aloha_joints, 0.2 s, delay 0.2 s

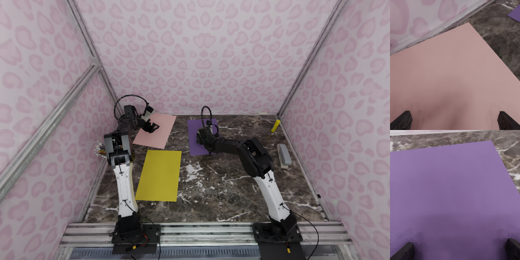R joints 34 139 95 1 30 25, 538 -33 15, 79 -4 -61, -5 -100 0, 88. L joints 11 145 119 -28 39 40, 618 325 50, 57 -52 -63, -67 -75 1, 87. Camera -114 64 847, 65 -2 -76, -1 -100 1
[0.198, 2.534, 2.078, -0.480, 0.682, 0.705, 0.99, 0.595, 2.419, 1.650, 0.015, 0.515, 0.428, 0.99]

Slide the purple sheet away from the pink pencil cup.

[0.198, 2.534, 2.078, -0.480, 0.682, 0.705, 1.00, 0.566, 2.312, 1.408, -0.026, 0.465, 0.458, 1.00]
